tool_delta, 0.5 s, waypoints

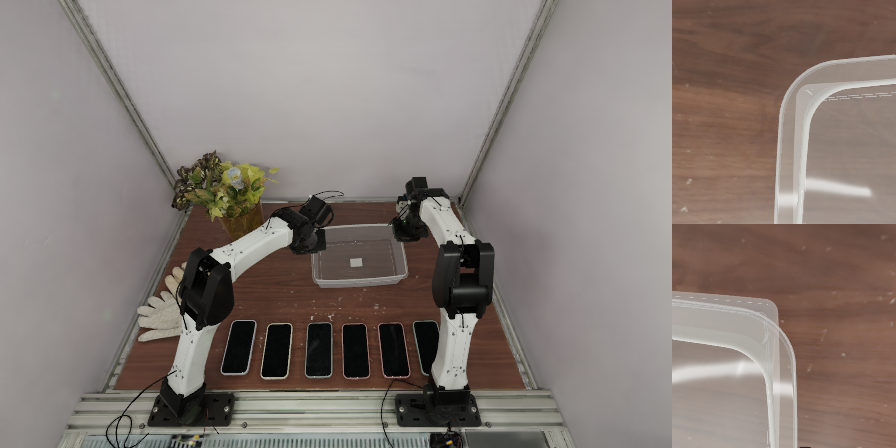R 201 751 590, -12 96 24, 99 10 9, 9. L -88 756 564, 7 91 40, 100 -8 2, 9. Camera 871, -1 75 66, 100 2 0

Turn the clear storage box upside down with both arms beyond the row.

R523494450503553491491 L523509451501555499491
